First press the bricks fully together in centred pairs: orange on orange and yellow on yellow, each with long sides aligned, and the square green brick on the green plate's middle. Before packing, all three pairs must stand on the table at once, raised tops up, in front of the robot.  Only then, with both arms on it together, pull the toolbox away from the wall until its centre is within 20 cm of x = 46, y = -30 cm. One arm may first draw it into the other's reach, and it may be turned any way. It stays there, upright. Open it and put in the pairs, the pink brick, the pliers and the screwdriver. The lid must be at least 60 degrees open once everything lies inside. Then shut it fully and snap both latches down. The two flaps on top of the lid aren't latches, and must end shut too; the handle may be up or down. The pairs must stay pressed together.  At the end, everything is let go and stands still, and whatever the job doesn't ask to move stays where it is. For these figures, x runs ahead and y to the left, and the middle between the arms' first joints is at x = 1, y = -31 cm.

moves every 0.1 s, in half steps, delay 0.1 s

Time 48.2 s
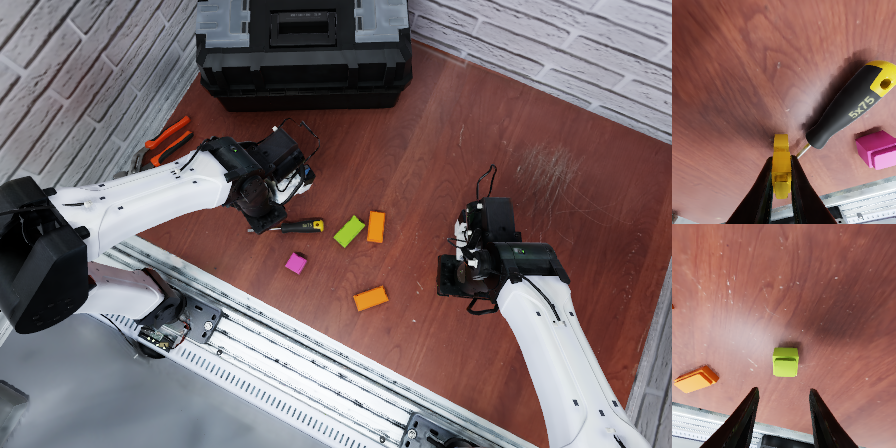C577 R554676266500600496600499490049 L464681297499600502550502413015

hold
hold
hold
hold
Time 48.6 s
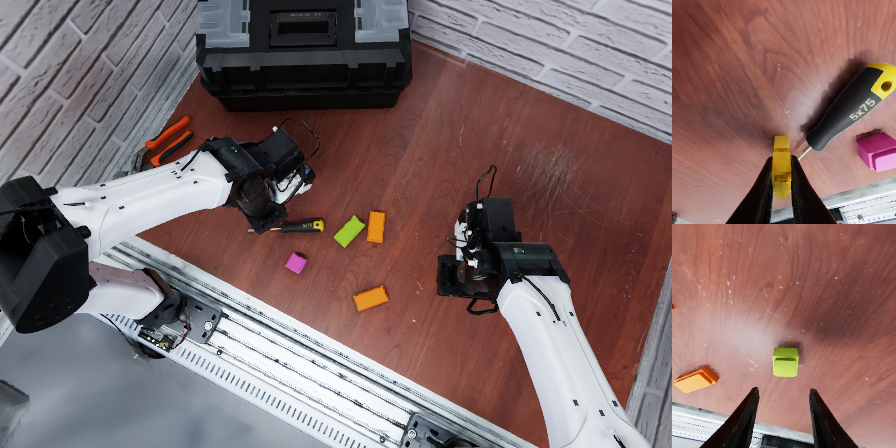C577 R554676266500600496600499490049 L464682297499600503550503413015

hold
L496502502
L496506502500494500490
L494508501500490500490
L494510501500500500490
L492510497500514500490
L489508496498504501490
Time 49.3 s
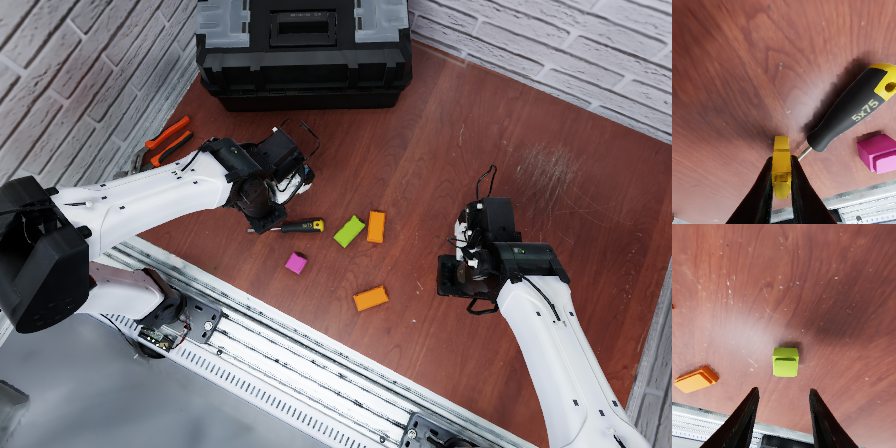C577 R554676266500600496600499490049 L464682297499600503550503414015

L487508497498492501490
L487506497498500501490
L487504497498512501490
L489504496498508501490
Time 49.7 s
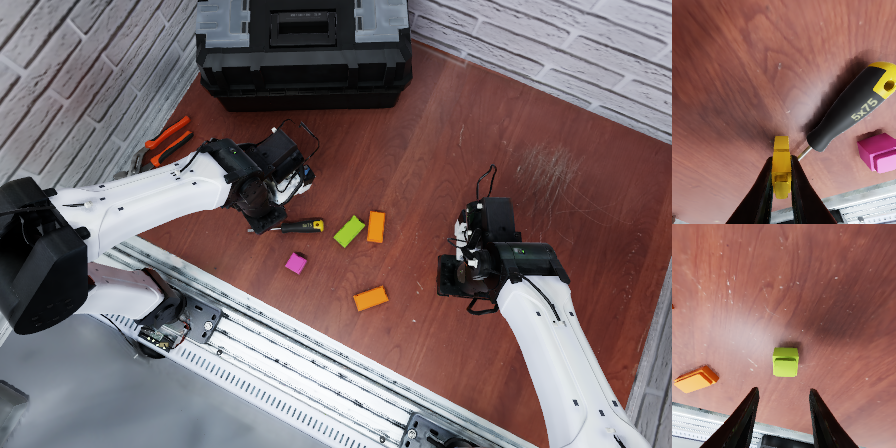C577 R554676266500600496600499490049 L464682297500600503549503413015

L492504497498500501490
L492504497
L492502497
L492502497
L492502497
L500500500500500500490
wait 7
L496500502498492501490
L493500504498486501490
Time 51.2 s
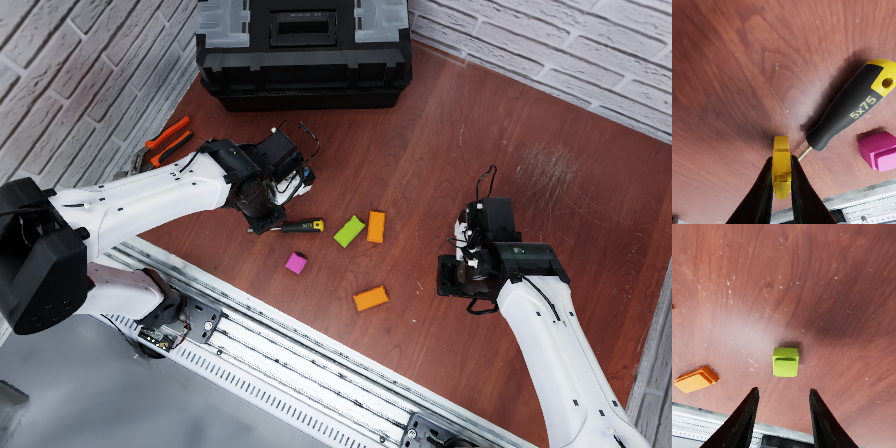C577 R554676266500600496600499490049 L464682297500600503549503413015

L493500504498496501490
L494498505498510501490
L494498505498502501490
L492498506498490501490
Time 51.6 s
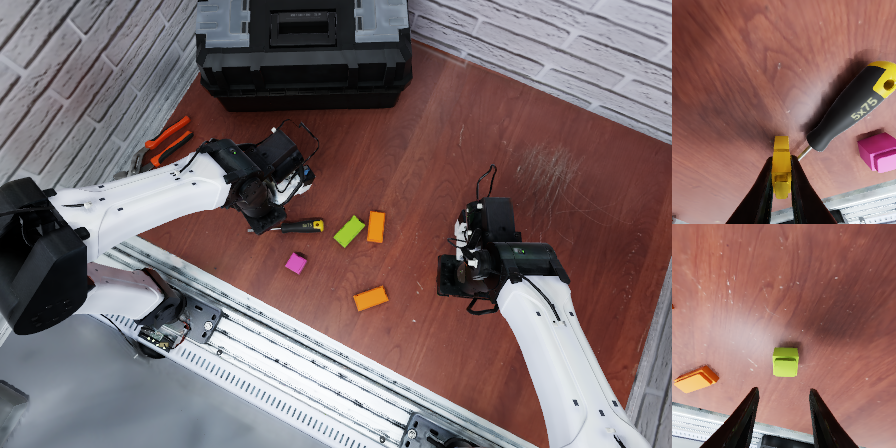C577 R554676266500600496600499490049 L464682297500600503549503413015

L490498507498498501490
L490498507498510501490
L492498506498502501490
L494502505498490501490
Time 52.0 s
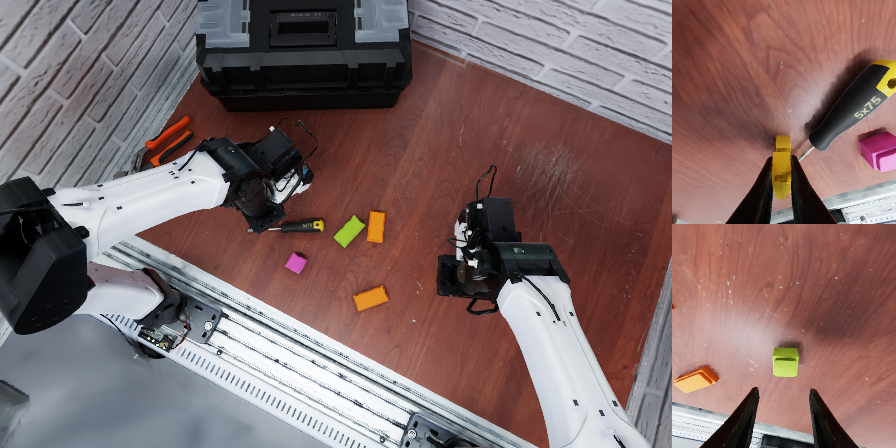C577 R554676266500600496600499490049 L464682298500600503549503413015

L499504503498496501490
L502508499500508500490
L505508497500500500490
L509508496498490501490
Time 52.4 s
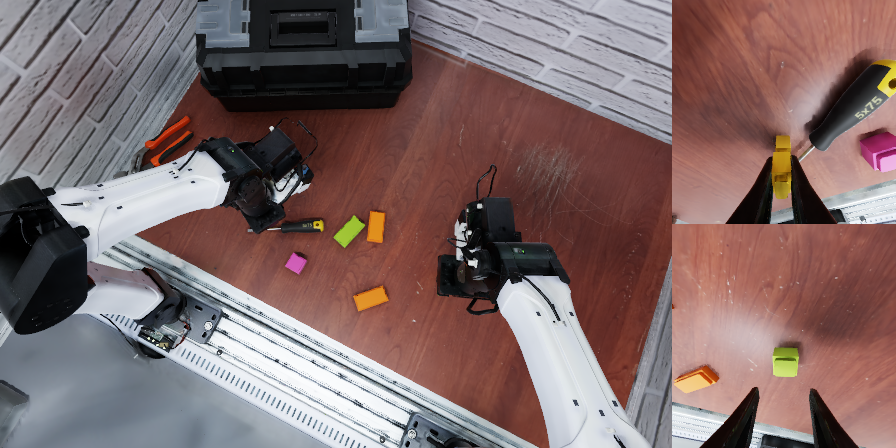C577 R554676266500600496600499490049 L464682298500600503550503413015

L504508496498494501490
L503508496498502501490
L504508498
L504506498
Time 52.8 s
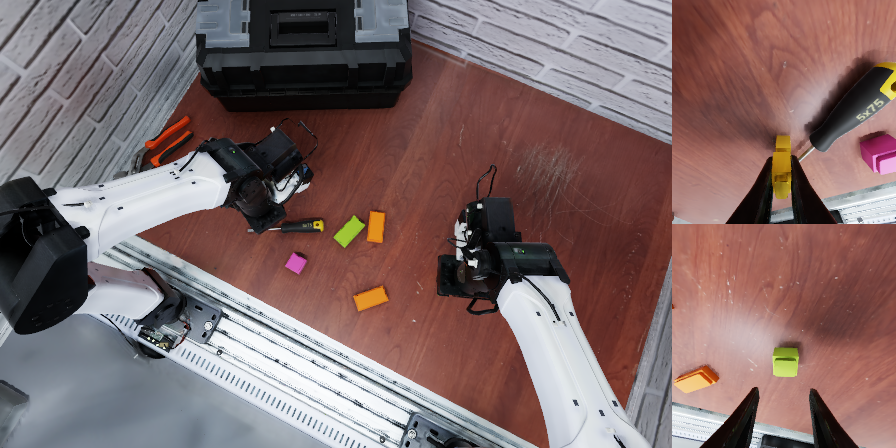C577 R554676266500600496600499490049 L464682298499600503552503414015

L504506498
L504506498
L500500500500500500490
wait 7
L502504499497504499490
L502508499497506499490
L502516499497506499490
L502524499
L502528499
L500532500
L500532500496504504490
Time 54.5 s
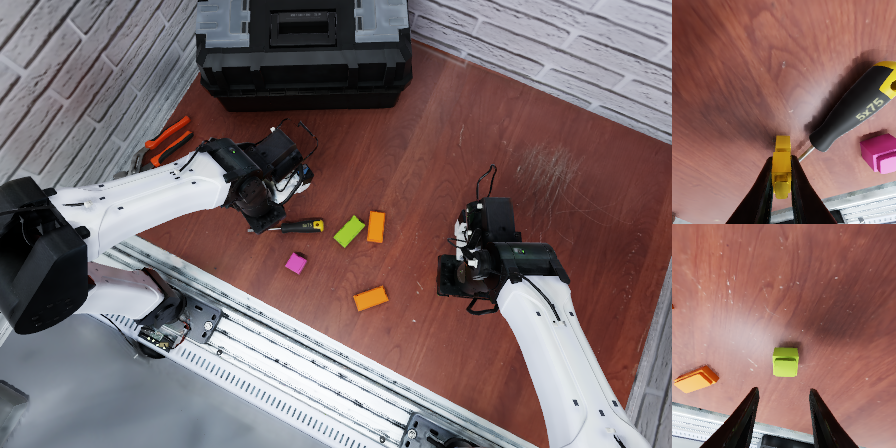C577 R554676266500600496600499490049 L464682298499600503551503414015

L499532498494502505490
L499532498494502505490
L500532500496502504490
L500532500501502497490
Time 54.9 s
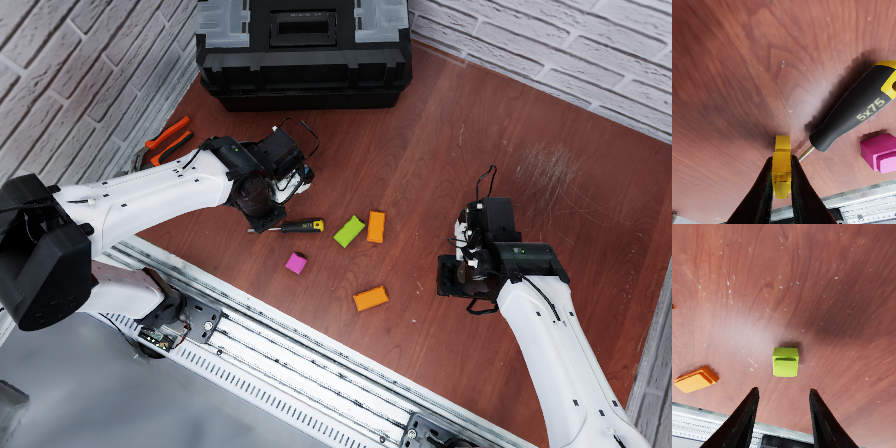C577 R554676266500600496600499490049 L464682297498600502551503414015

L502532499505502491490
L502532499503502492490
L502532499502502495490
L502514499498504501490
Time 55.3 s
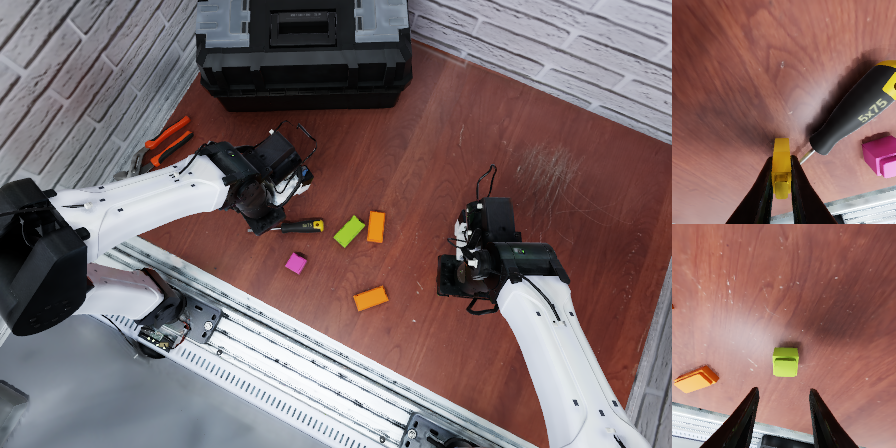C577 R554676266500600496600499490049 L464683297501600504551503414015

L500504500496504504490
L500496500495502503490
L500486500
L500474500
L504464503
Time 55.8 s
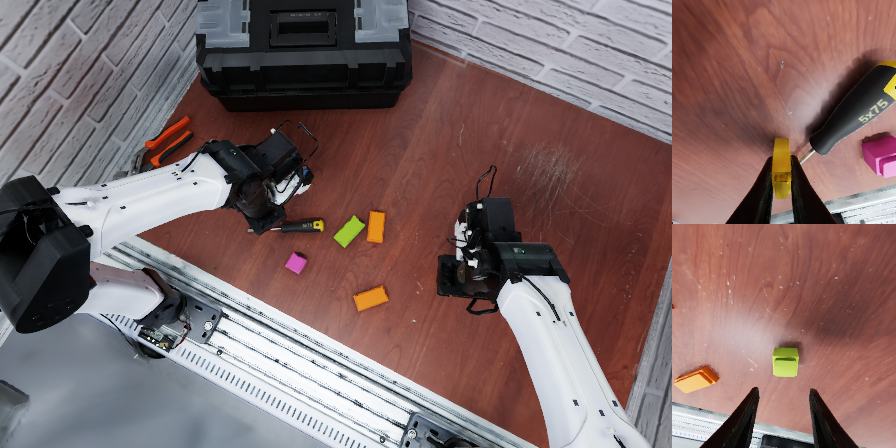C577 R554676266500600496600499490049 L464683297499600503551503414015

L504460503
L504462503
L503468501
L503472501
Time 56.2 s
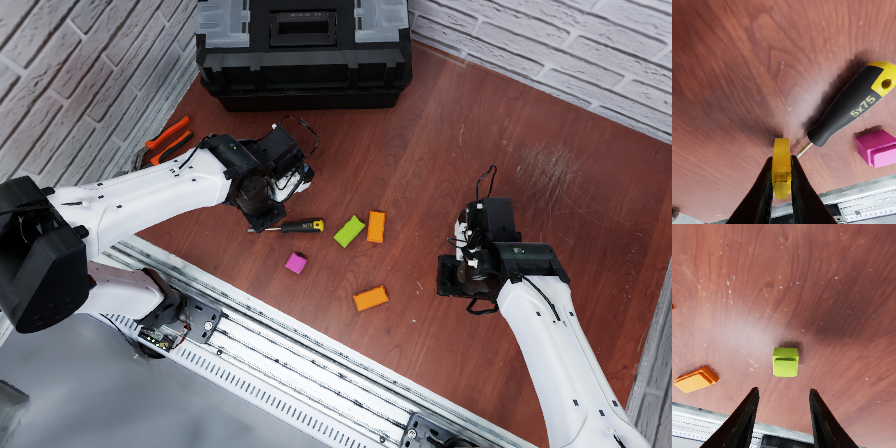C577 R554676266500600496600499490049 L464680297498600501551502414015

L504476503
L504478504503504496490
L507478505504504496490
L507478505504504496490
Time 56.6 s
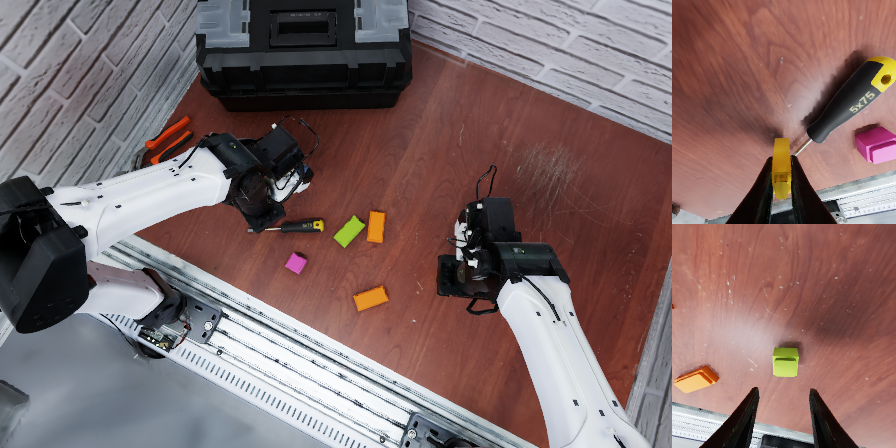C577 R554676266500600496600499490049 L463680297497600501551502414015

L507480505504502496490
L504486503
L500496500
hold
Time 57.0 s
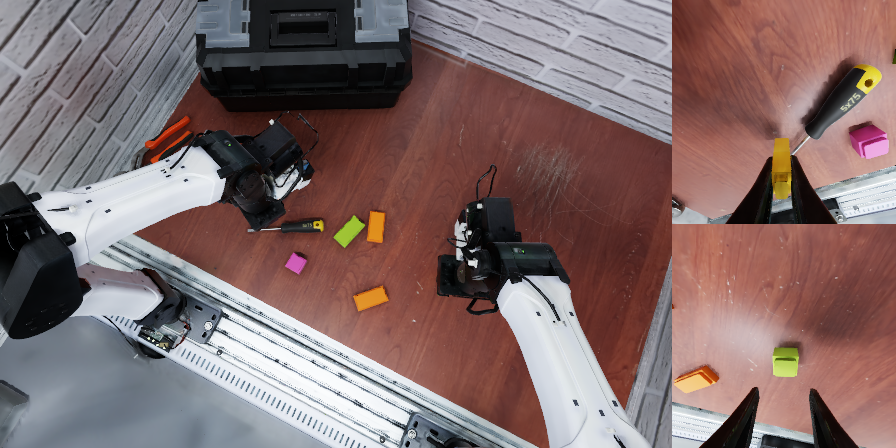C577 R554676266500600496600499490049 L464677298499600503550503413015

hold
hold
L515482495500492500490
L530464489498486501490
L551454477498478501490
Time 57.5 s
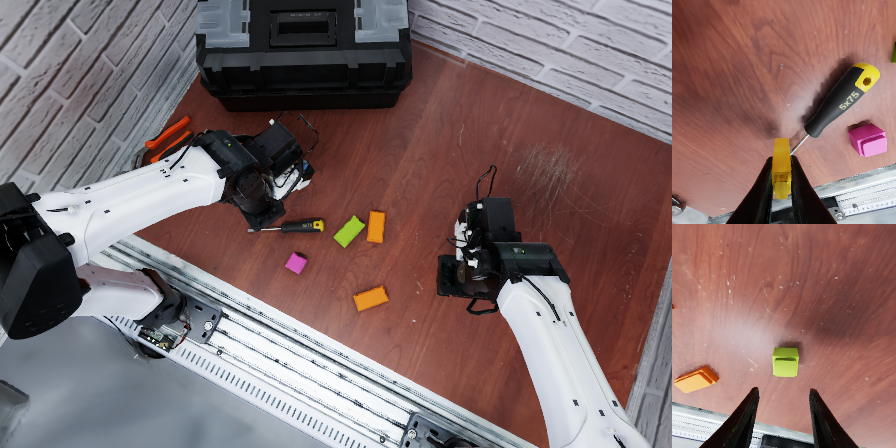C577 R554676266500600496600499490049 L466675297500600503551503414015

L563460464496470502490
L556476455494466505490
L551492446491462509490
L551498441493460508490
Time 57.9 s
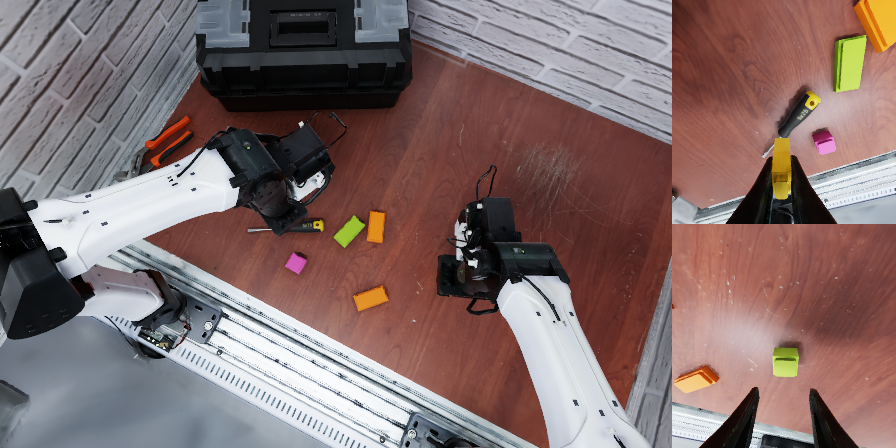C577 R554676266500600496600499490049 L477667292502600504558503419015

L552500443493462508490
L555508439495460507490
L556516441496458506490
L551522441496458506490
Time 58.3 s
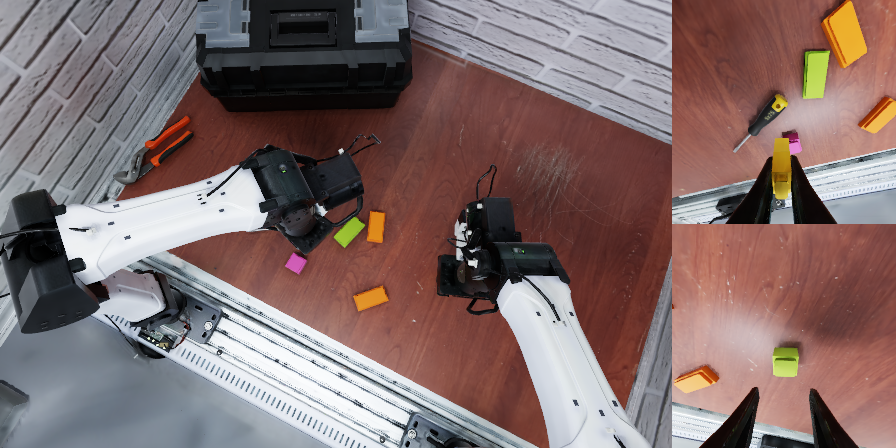C577 R554676266500600496600499490049 L487666283500600503569502427015

L544540445496458506490
L534552452497458504490
L529558459499462503490
L522554469498468501490
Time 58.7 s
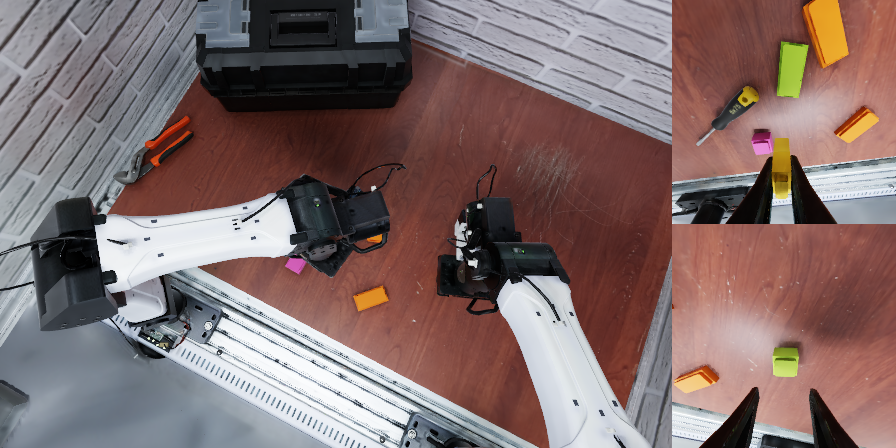C577 R554676266500600496600499490049 L493670275499600502579502438015

L514556479499474503490
L507556488499480503490
L503554492499484503490
L500550491499488503490
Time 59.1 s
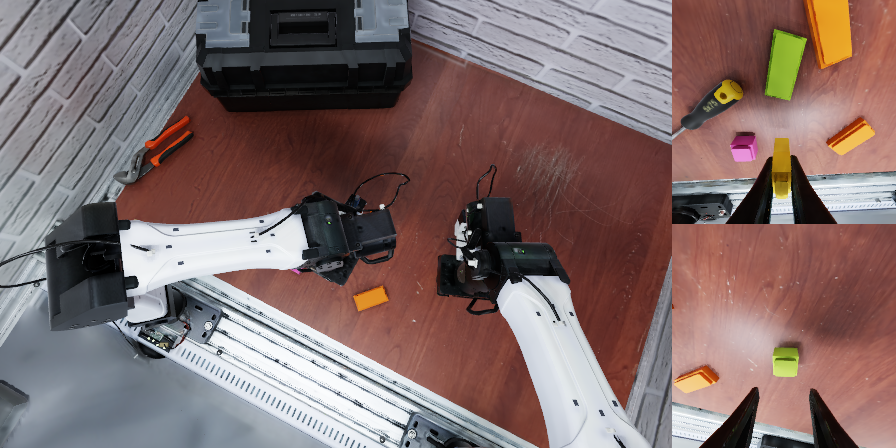C577 R554676266500600496600499490049 L495675272499600502584502446015

L501544493499490503490
L501538493499492503490
L499538494500494504490
L495540494500494504490
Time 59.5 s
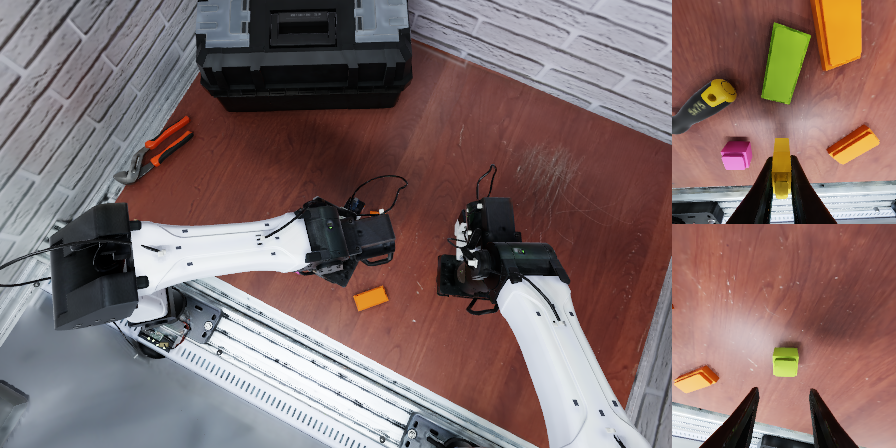C577 R554676266500600496600499490049 L496678272501600503586501448015

L493542495499496507490
L491540495499496507490
L494534496500496504490
L494528496500496504490
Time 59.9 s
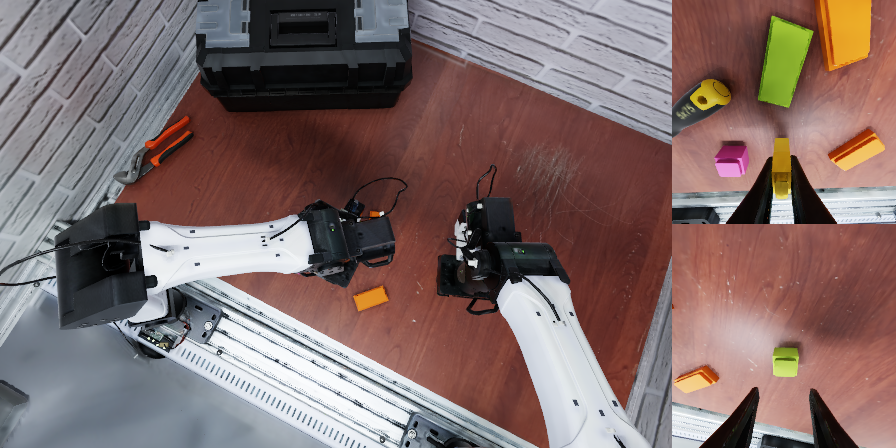C577 R554676266500600496600499490049 L496680272500600502586501449015

L492526497500496504490
L494522496500496504490
L491522495499498507490
L492520497499498507490
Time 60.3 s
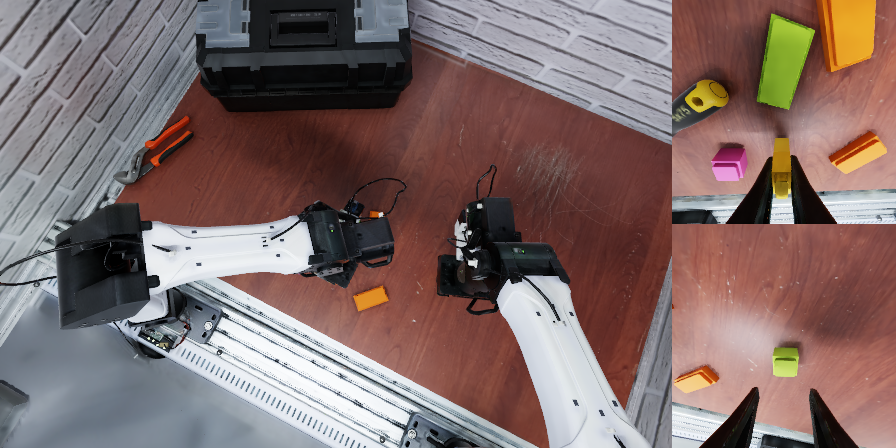C577 R554676266500600496600499490049 L496681272500600502586501449015

L495514498
L496508500
L498502501
hold
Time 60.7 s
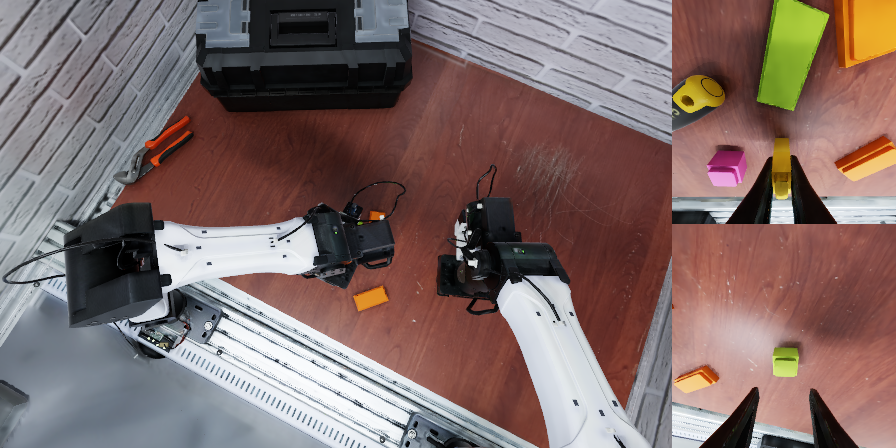C577 R554676266500600496600499490049 L495683271498600502586503450015

hold
R498522501500502500500 L500500500
R496546502500504500500 L500498500
R496558502 L500498500500500500514
R496558506 L500498500500500500514
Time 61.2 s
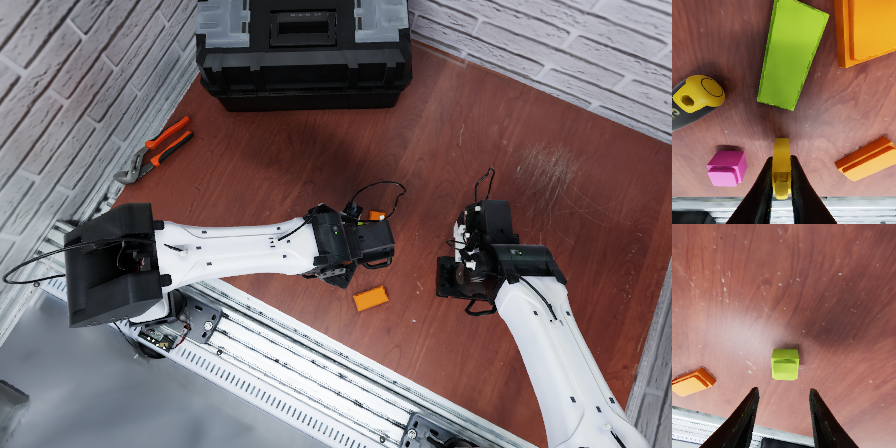C577 R554680265500600494599499490049 L495683271498600502586503450015

R497544513 L500498500500500500513
R496534515506502499500
R497522513
R496516511
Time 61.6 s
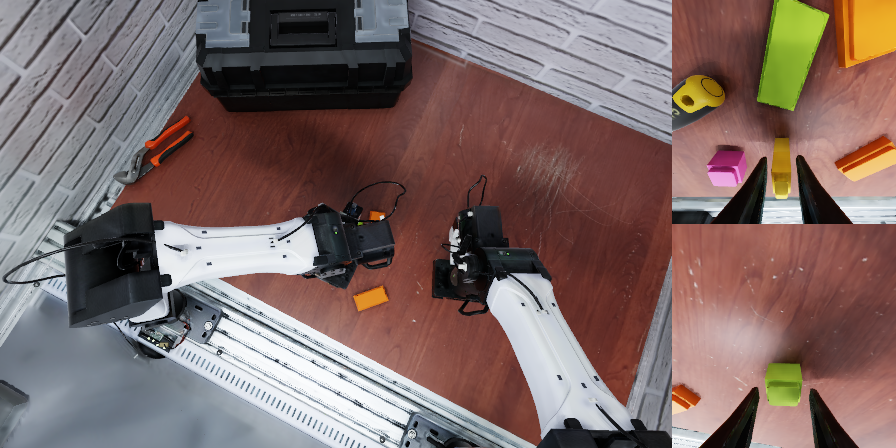C577 R554686265500600495599499489049 L495683271498600502586503450028

R495510509502502499460 L496472500
R496508506500502500460 L493448499
R496508504500502500469 L510424493
R496508504500502500470 L534404488
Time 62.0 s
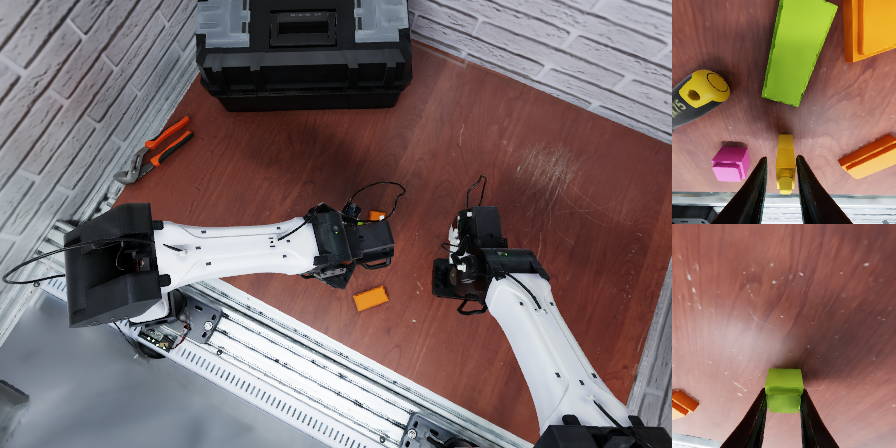C577 R554686266500600496599499489030 L494681271495600501586505450028

R496508504500502500470 L538414486
R496508504500502500470 L493442508
R497506504 L442472531
R497506504 L438482528498498505500
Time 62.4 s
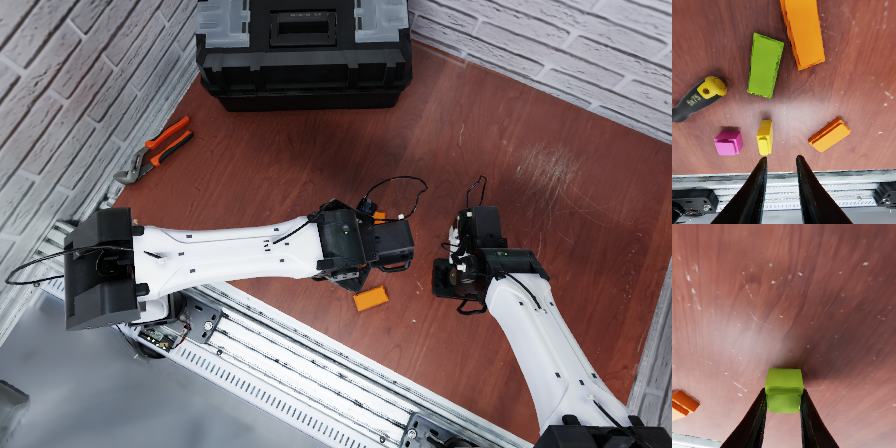C577 R554686266500600496599499488030 L498672270498600502586503449028

R497506504 L431478536
R497506504 L433478536
R497506504 L422482536
R488492508500504500490 L422482541500504496500
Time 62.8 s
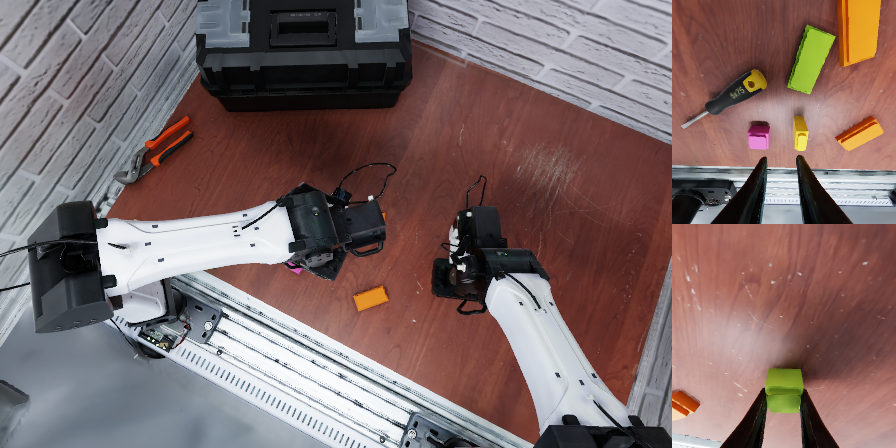C577 R554686266500600496599499488030 L486670276496600501587505452028

R481476512500510500490 L424482540502506495500
R476462514500514500490 L426484539502508495500
R457460521500522500490 L424486540502508495500
R440464528500528500490 L424486540501508497500
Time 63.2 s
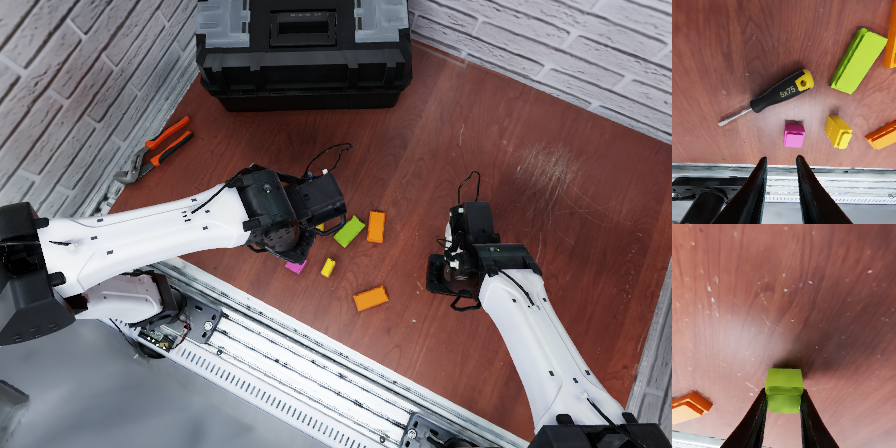C577 R551683269500600496599499483030 L474669282497600502588504452028

R426472530498530501490 L421488539501508497500
R423480529496532502490 L427488534501510497500
R426482530496536502490 L430490530501510497500
R426480530497538499490 L434490528501510497500
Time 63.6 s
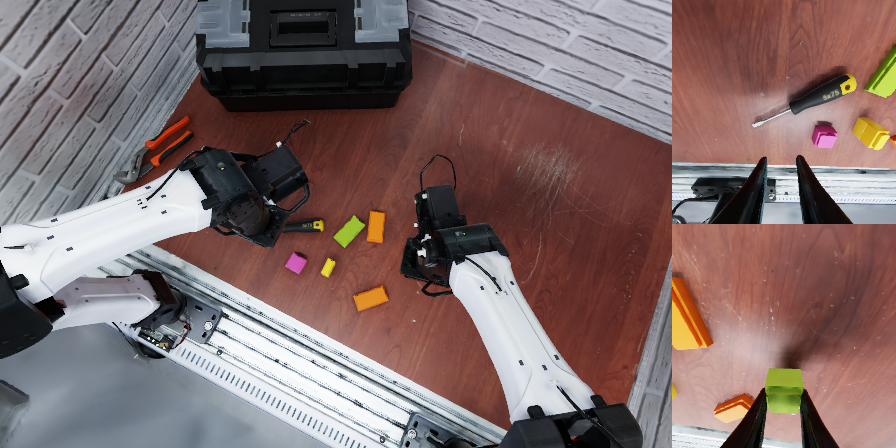C577 R538681275500600497596499472030 L462668288497600502588503453028

R451482518497530499490 L455492518499510498500
R451482518497528499490 L475492508499510498500
R447480519497530499490 L491492500499510498500
R433478531497534499490 L495492498501506497500
